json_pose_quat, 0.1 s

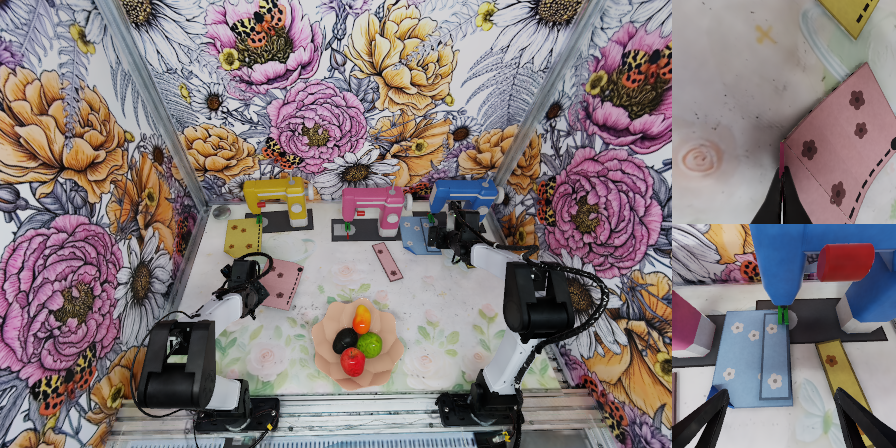R 497 -312 104, 75 -3 -66, -5 -100 -1, 94. L 310 310 34, 47 7 -88, 60 -76 26, 3. Camera -136 68 912, 64 -2 -76, -2 -100 0
{"right": {"position": [0.497, -0.312, 0.104], "rotation": [0.007, 0.910, -0.026, 0.413], "gripper": 0.094}, "left": {"position": [0.310, 0.310, 0.034], "rotation": [0.053, 0.906, 0.345, 0.239], "gripper": 0.003}}

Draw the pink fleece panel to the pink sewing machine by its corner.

{"left": {"position": [0.333, 0.279, 0.037], "rotation": [0.045, 0.892, 0.377, 0.244], "gripper": 0.000}}
